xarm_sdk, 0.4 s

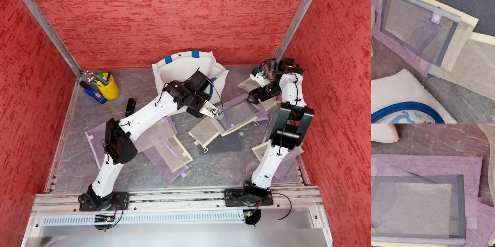R 439 -389 136, 28 30 -91, 49 -86 -13, 91. L 348 -140 191, 24 -49 -84, -69 52 -50, 3. Camera -115 -40 934, 47 -1 -88, -3 -100 -1
right.set_servo_cartesian([438.8, -388.7, 136.1, -171.9, -22.9, 26.7])
right.set_gripper_position(815)
left.set_servo_cartesian([347.9, -140.5, 191.0, -149.2, -12.4, -134.0])
left.set_gripper_position(28)

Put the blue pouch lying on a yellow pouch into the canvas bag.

right.set_servo_cartesian([438.7, -388.8, 136.0, -171.9, -22.8, 26.7])
right.set_gripper_position(817)
left.set_servo_cartesian([331.3, -187.9, 109.8, -153.3, 0.1, -149.4])
left.set_gripper_position(23)
